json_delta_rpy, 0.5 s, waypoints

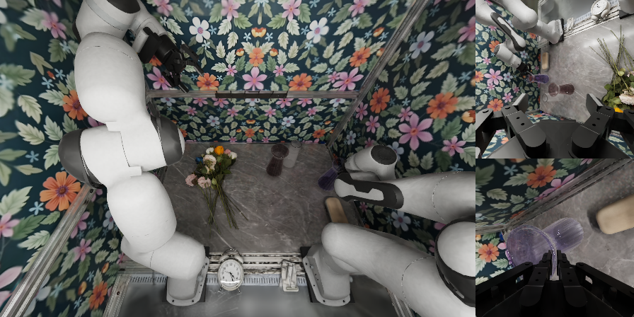R 362 -433 212, 39 -18 -90, -82 39 -43, 6. L 492 240 604, -31 -64 -70, 0 74 -68, 85. Camera -91 84 916, 61 0 -79, 0 -100 0

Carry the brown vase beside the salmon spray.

{"right": {"position": {"x": -10.3, "y": 8.0, "z": 13.2}, "rotation": {"roll": -0.3, "pitch": 0.0, "yaw": -0.4}, "grip": 0.43}, "left": {"position": {"x": -0.1, "y": 0.1, "z": 0.0}, "rotation": {"roll": 0.3, "pitch": 0.2, "yaw": 0.3}}}
